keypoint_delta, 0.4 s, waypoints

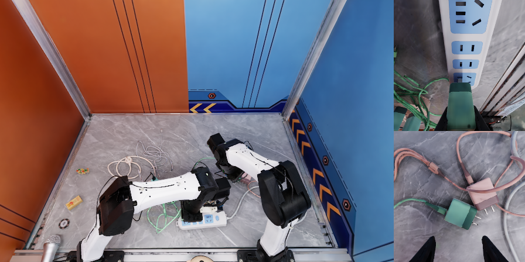R 151 799 448, 28 93 23, 64 -1 -77, 57. L -42 789 266, -27 96 -2, 10 1 -99, 25. Camera 875, 0 76 65, 100 0 0

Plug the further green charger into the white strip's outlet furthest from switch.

R500500500497500504503500497 L500503500498500511500500488
